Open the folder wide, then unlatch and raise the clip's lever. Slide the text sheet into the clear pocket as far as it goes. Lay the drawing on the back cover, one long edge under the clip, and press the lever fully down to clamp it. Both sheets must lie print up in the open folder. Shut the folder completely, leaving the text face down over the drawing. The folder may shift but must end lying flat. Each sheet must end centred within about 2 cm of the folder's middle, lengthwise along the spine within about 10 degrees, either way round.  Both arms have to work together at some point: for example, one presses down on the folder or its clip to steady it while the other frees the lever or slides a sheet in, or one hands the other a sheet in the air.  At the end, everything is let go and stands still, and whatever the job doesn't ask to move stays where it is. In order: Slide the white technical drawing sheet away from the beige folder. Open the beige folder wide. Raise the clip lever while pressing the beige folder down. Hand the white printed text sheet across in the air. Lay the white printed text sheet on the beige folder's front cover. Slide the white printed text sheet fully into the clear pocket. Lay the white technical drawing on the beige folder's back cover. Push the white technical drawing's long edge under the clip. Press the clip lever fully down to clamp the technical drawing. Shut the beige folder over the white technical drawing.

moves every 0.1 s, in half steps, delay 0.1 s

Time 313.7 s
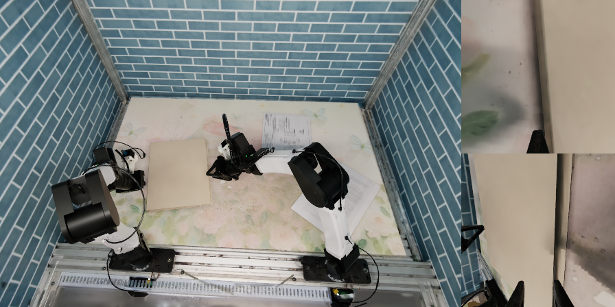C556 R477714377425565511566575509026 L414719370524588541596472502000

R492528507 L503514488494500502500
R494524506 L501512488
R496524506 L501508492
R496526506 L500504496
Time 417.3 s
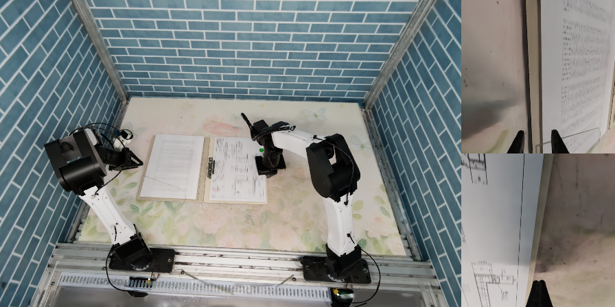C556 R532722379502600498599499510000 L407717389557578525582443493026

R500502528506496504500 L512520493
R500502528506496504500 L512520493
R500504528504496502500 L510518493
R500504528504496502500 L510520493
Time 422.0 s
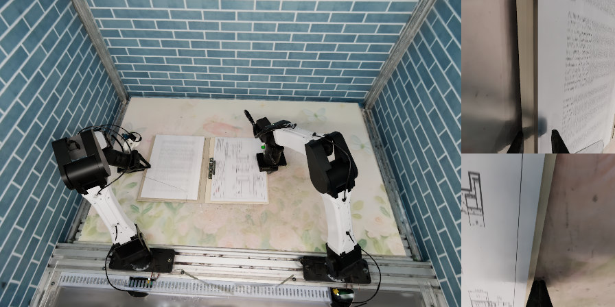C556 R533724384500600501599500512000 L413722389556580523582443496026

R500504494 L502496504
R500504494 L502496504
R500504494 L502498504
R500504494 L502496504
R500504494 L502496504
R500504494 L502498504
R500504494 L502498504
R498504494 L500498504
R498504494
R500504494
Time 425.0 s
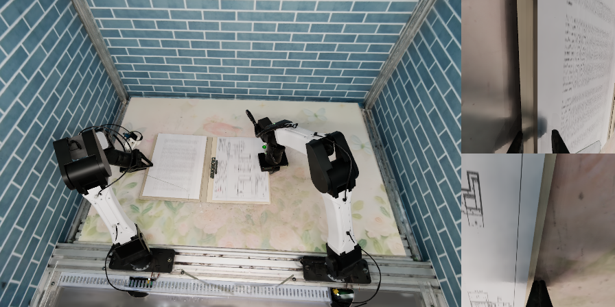C556 R535724384501600501599498511000 L415721391558577525581441495026

R492504495 L503508492496502504500
R492504495 L503508492496502504500
R492504495 L503508492496502504500
R492504495 L503508492
R492504495 L503508492
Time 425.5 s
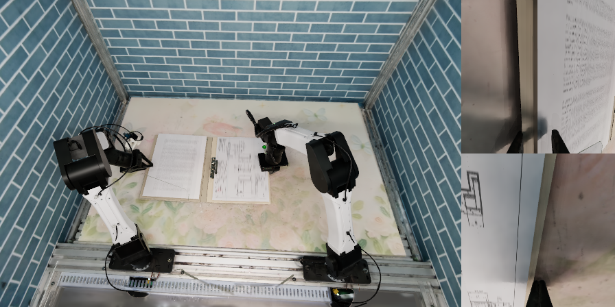C556 R535724384501600501599498511000 L415721391557578525581442495026

R492504495 L503506492
R492504495 L505496490
R492504495 L507484487496502500500
R490504495 L509472487496502496500
R490504495 L511464485496502494500
R490504495 L513448487497500486500
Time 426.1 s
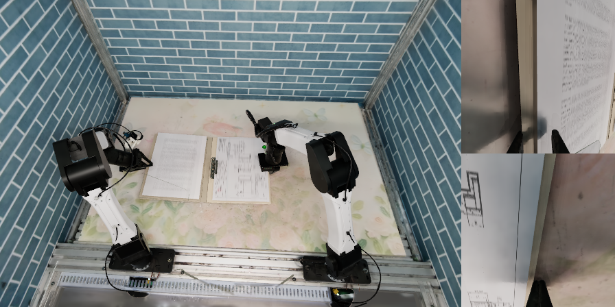C556 R535724384502600501599498511000 L416719390557578526581442495026

R490504495 L513434491498500478500
R490504495 L520412497504496470500
R488504495 L518398501508494469500
R488504497 L524388502514488477500
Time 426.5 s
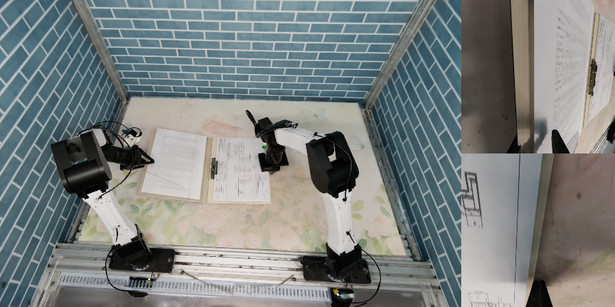C556 R535724384502600501599498511000 L420710388566571524573432497026

R488504495 L526382504519482485500
R488504497 L534388506522478496494
R488504495 L544402505521478507494
R488504497 L547422511519478521500
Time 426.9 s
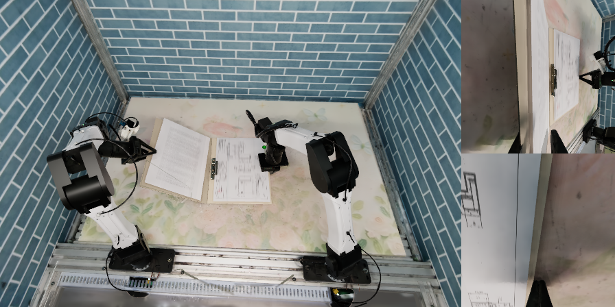C556 R535724384502600501599498511000 L429691386571562534567426495023

R488504495 L541436519520476531500
R488504497 L530454526519476541500
R490504497 L518468533517472549500
R488504497 L511478537518472553500
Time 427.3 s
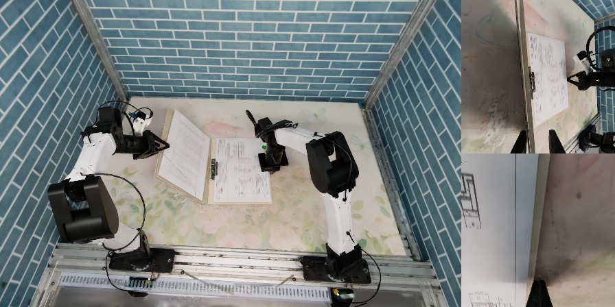C556 R535724384502600501599498511000 L444678383566564540573432490021

R488504495 L509480539520470557500
R488504497 L507480544522472559500
R488504497 L501476550524472556500
R488504497 L486472559525472546500
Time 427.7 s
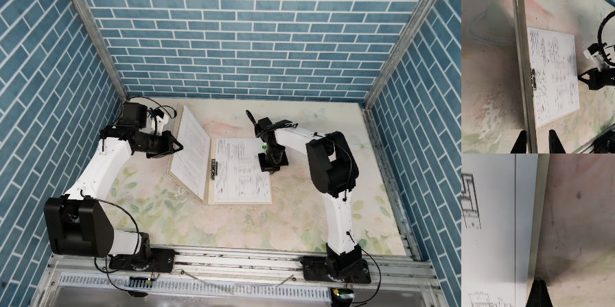C556 R535724384502600501599498511000 L455677380551576540585448489021

R488504495 L480466562527472540495
R488504497 L478470560525474536495
R488504495 L482470557524476534500
R488504497 L484472557522478531500
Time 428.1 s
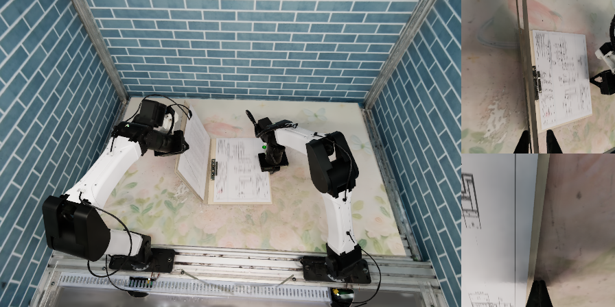C556 R535724384502600501599498511000 L459675380539581544592462489017

R490504497 L478476558522478527500
R488504495 L478478558522480525495
R488504495 L480478556522480523495
R490504497 L484476555522482523500
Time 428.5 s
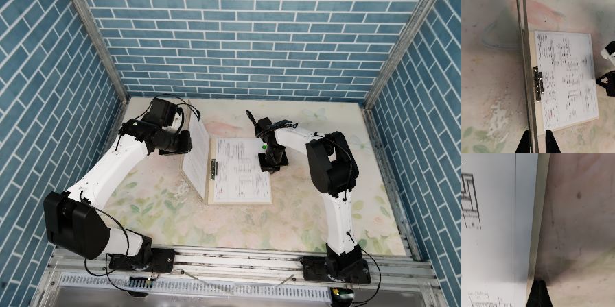C556 R535724384502600501599498511000 L462675380531583546595470490014

R488504497 L488476555522484523500
R488504495 L484478555521484519487
R488504495 L480478556521484515487
R488504497 L488478553521492509493
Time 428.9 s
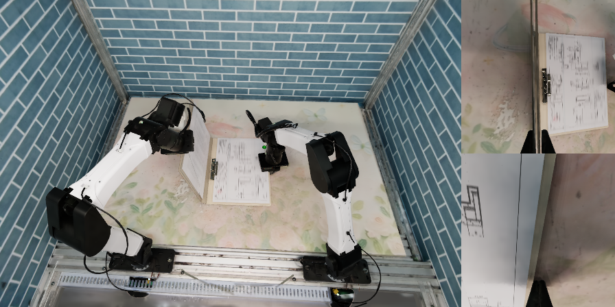C556 R536724384502600501599498511000 L461674380522585548597478494007

R488504497 L495476550520496505494
R488504497 L495476550520496505494
R488504497 L495476550520496505494
R488504497 L495474548520496505494
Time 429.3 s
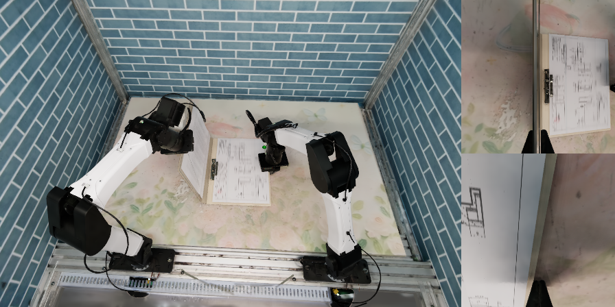C556 R536724384502600501599498511000 L461675381521585548598479494007

R488504497 L495476542518496503494
R488504497 L495476536518494501494
R488504497 L496478528516494499494
R488504497 L498478522512494499494
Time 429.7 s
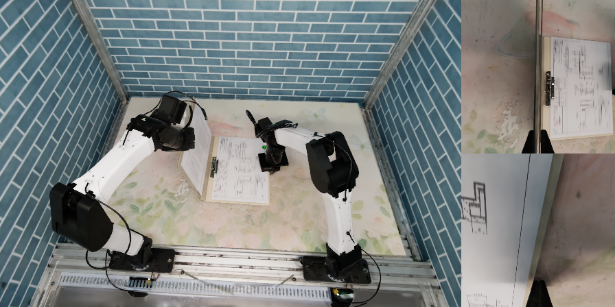C556 R536724384502600501599498511000 L461674384519584551598482493006

R488504497 L499482514510496497495
R488504497 L499486510506498498495
R488504497 L498492504
R488504497 L500494500
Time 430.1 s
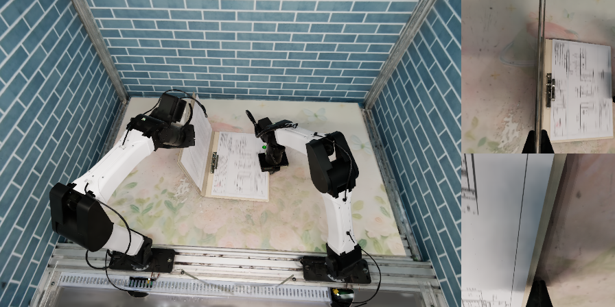C556 R536724384502600501599498511000 L461672386519582554598482493006

R488504497 L502496498
R488504497 L502496498
R488504497 L502496498
R488504497 L500496498
R488504497 L500496498
R488504497 L502496498
R488504497 L502496498
R488504497
R488504497
R488504497
R500466496 L520502499499504514495
R512430495 L542504499496510530495
R543410487510500503514 L552510496497512544495
R571390483522502504508 L549528491494512555495
